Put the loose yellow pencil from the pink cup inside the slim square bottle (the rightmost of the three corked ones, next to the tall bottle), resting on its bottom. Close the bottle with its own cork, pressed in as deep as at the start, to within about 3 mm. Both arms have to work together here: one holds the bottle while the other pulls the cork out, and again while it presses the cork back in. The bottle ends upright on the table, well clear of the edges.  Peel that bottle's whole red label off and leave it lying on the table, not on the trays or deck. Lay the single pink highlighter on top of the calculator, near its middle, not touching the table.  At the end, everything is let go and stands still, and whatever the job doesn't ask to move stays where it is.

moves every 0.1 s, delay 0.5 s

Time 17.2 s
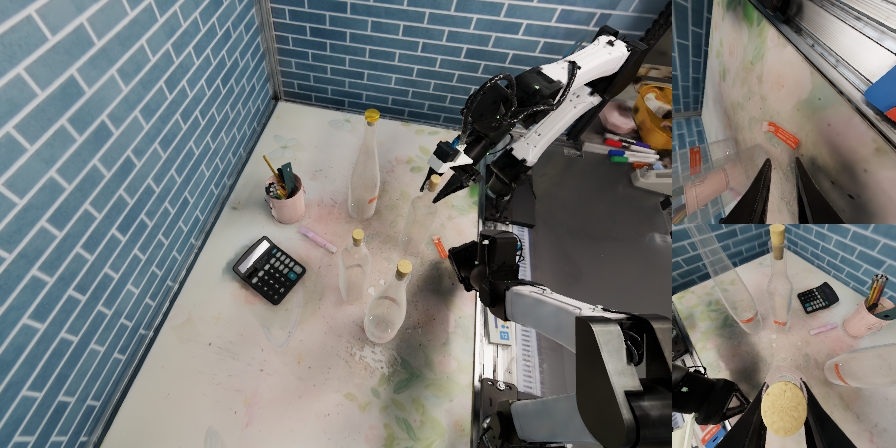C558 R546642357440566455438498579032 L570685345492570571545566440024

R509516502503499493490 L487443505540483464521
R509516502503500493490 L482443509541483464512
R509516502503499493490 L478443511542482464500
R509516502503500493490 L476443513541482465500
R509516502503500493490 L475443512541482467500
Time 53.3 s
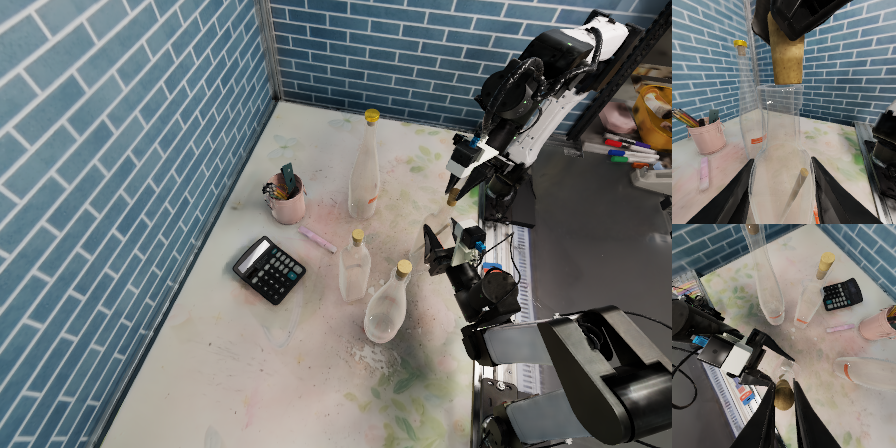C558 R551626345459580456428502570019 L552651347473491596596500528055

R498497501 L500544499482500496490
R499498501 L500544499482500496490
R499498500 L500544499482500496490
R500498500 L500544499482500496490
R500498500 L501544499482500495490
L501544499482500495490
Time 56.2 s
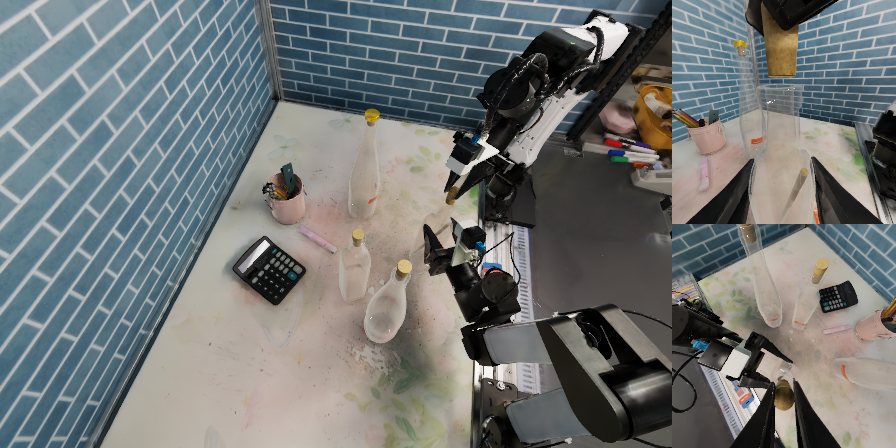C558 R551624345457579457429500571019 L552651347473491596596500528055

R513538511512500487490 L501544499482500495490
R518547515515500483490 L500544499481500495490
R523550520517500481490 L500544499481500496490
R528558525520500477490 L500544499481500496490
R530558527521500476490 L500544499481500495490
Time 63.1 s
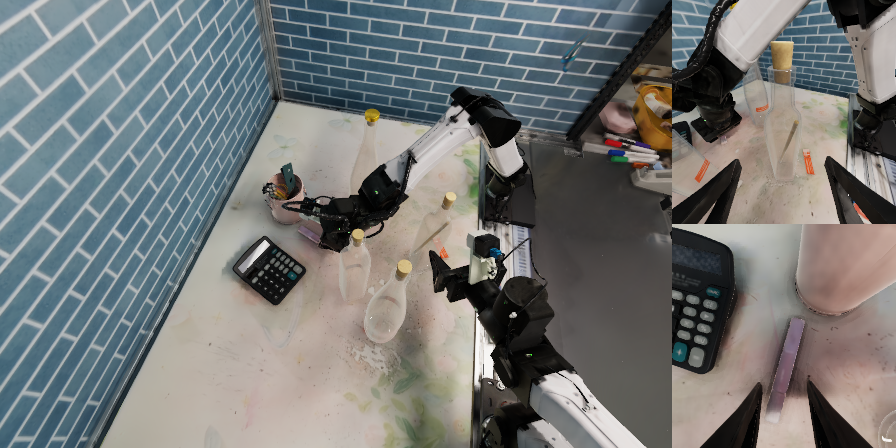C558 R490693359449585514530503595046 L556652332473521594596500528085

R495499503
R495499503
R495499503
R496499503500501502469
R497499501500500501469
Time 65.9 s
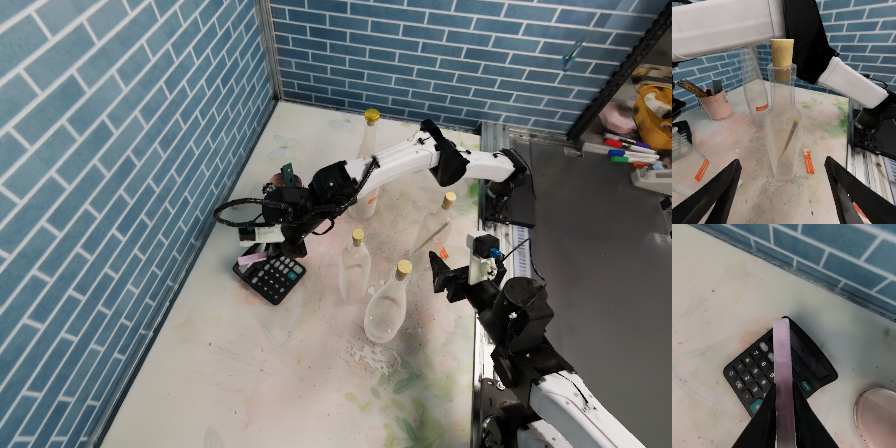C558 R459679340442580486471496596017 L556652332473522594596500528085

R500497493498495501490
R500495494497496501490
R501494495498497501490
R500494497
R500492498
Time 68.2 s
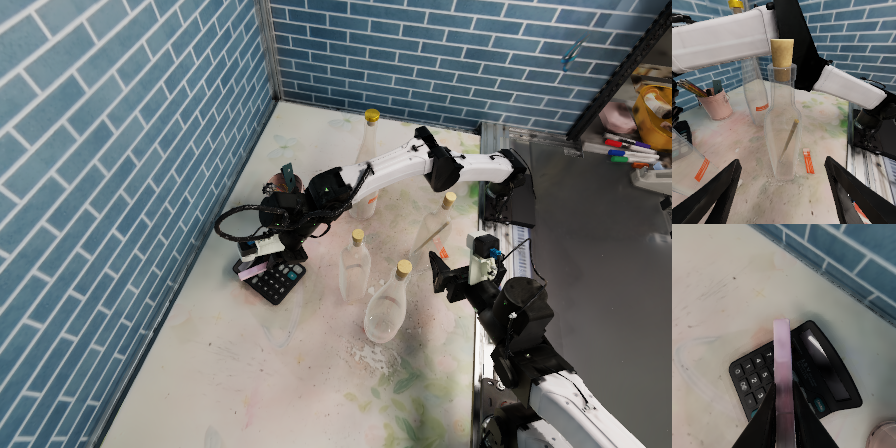C558 R457682336445580475452495588017 L556652332473522594596500528085

R501514500
R501521500
R501526500
R501524500
R499514499
R497510499
R497504499
R497499499
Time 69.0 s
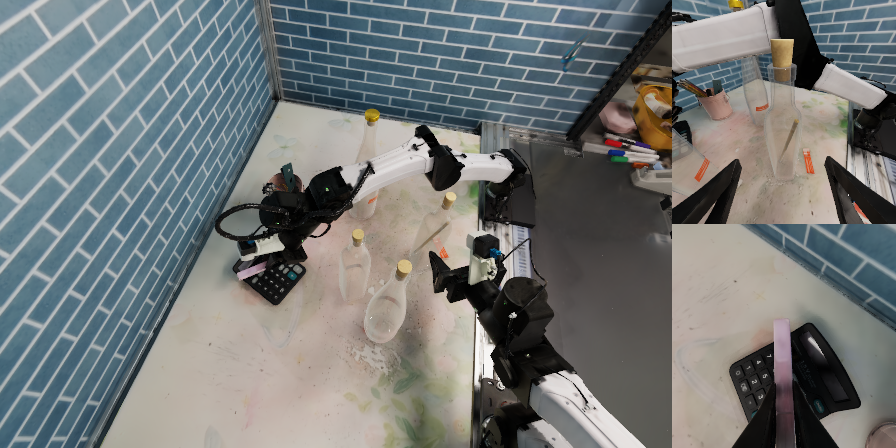C558 R458684336445580475452495588017 L556652332473522594596500528085

hold
hold
R500500500500500500514
R500500500500500500512
R501500500500500500510
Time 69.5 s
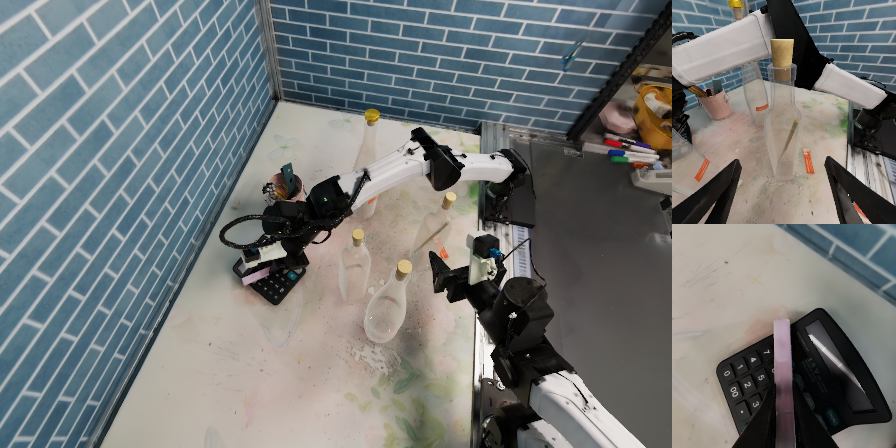C558 R458690336446580475452495588017 L556652332473522594596500528085

R501500500
hold
hold
R502488501
R504476501
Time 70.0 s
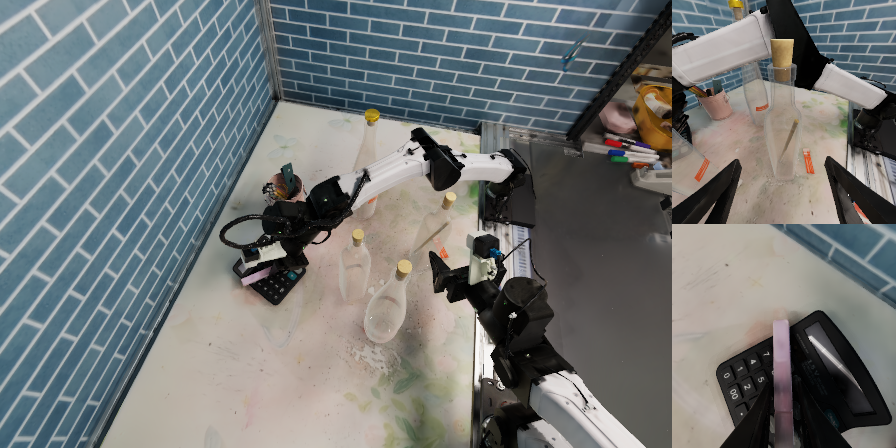C558 R457690335445580475452495588028 L556652332473522594596500528085

R506463503
R507452503
R507448503
R509452503
R508470503
R507488502
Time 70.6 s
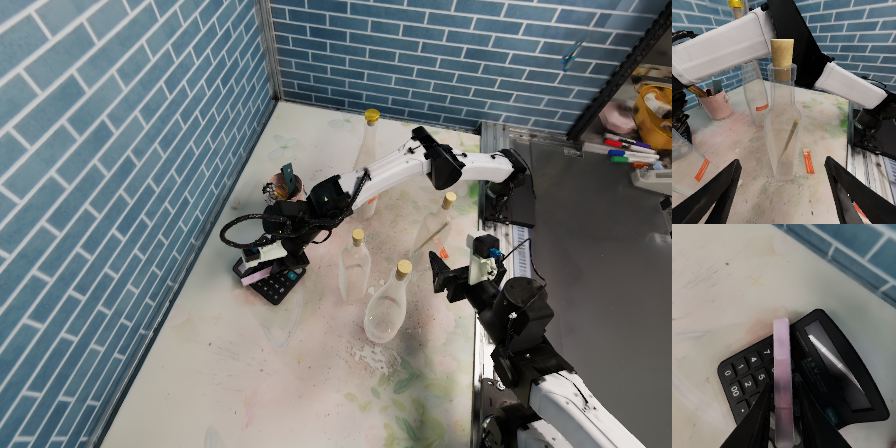C558 R458689336446581475452495588028 L556652332473522594596500528085

R505499501
R503503501
R502501501
hold
hold
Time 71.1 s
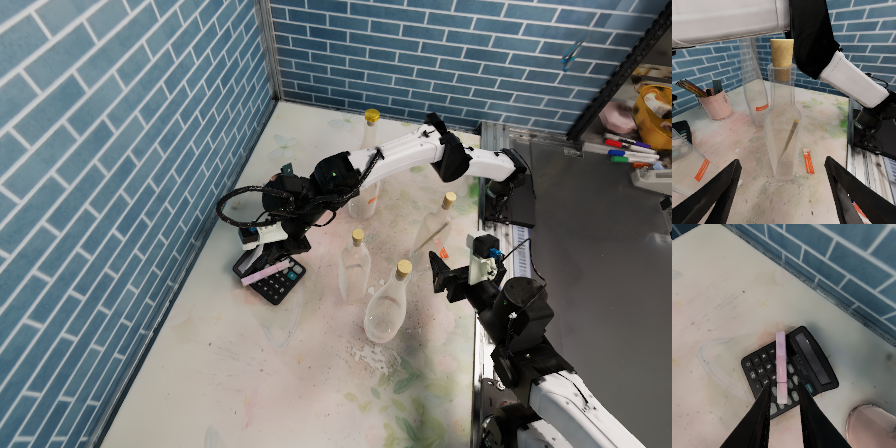C558 R460672336444578474452495588028 L556652332473522594596500528085

hold
hold
R500503500
R500504500
R499504500
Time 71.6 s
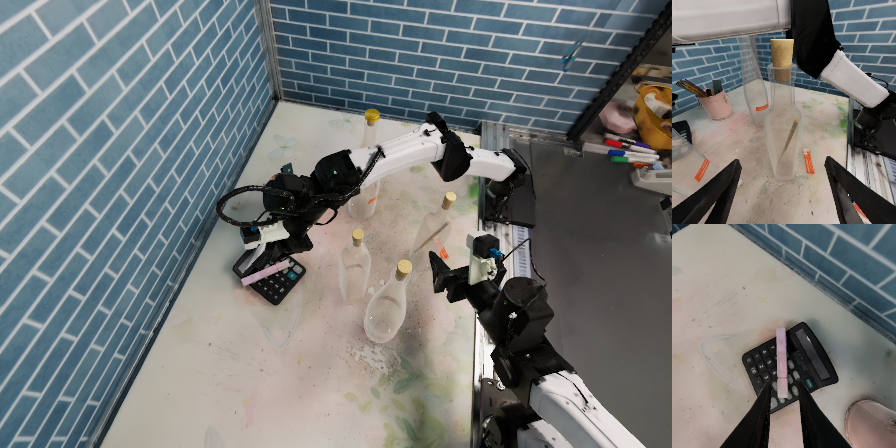C558 R461672337445580475452495588028 L556652332473522594596500528085

R499504500
R499504500
R500507500
R501508500
R501508500
R501507500
R500507500
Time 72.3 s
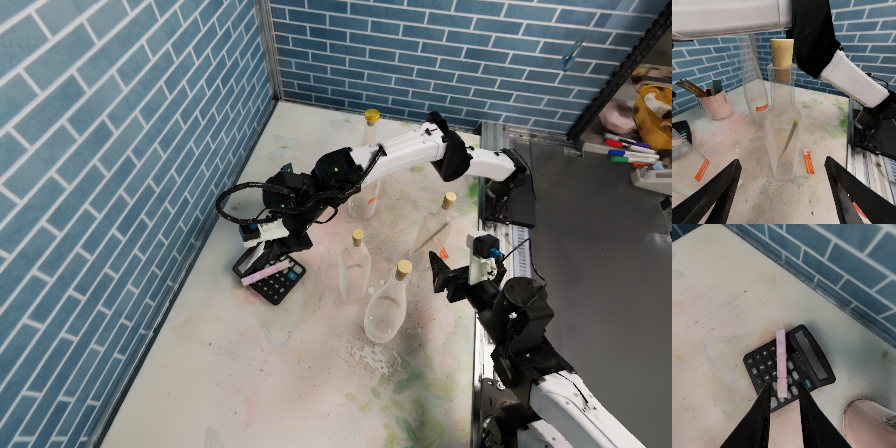C558 R461670337444579474452495588028 L556652332473522594596500528085

R500507500
R500507500
R500504500
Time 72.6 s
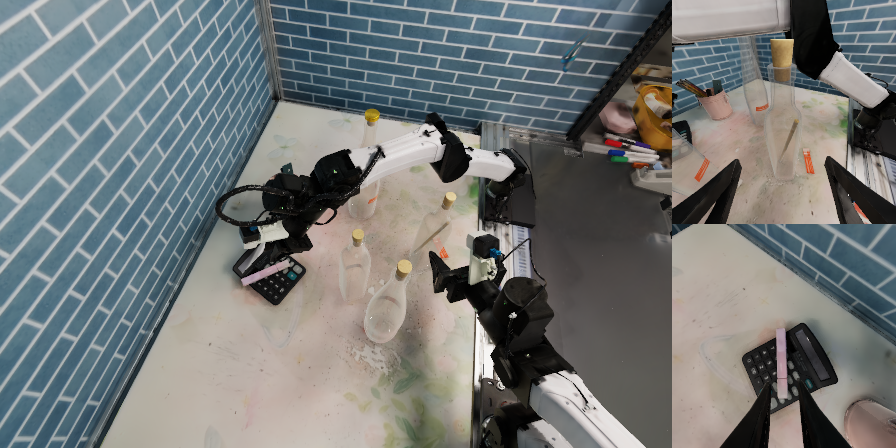C558 R461672337445580475452495588028 L556652332473522594596500528085

done
